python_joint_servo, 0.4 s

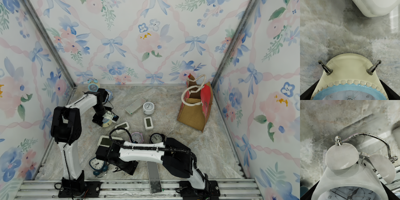R joints 77 119 95 -68 5 104, 100 71 57, 6 -5 -100, -45 -89 2, 79. L joints -8 121 92 -60 0 102, 399 252 28, 0 0 -100, -94 34 0, 83. Camera -115 -43 877, 63 -1 -78, -1 -100 1
right.servo_j([1.348, 2.084, 1.666, -1.184, 0.079, 1.812])
right.gripper.move(0.079)
left.servo_j([-0.133, 2.117, 1.610, -1.048, -0.003, 1.774])
left.gripper.move(0.083)

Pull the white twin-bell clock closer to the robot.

right.servo_j([1.334, 2.107, 1.595, -1.072, 0.113, 1.843])
right.gripper.move(0.062)
left.servo_j([-0.133, 2.116, 1.612, -1.052, -0.003, 1.774])
left.gripper.move(0.092)
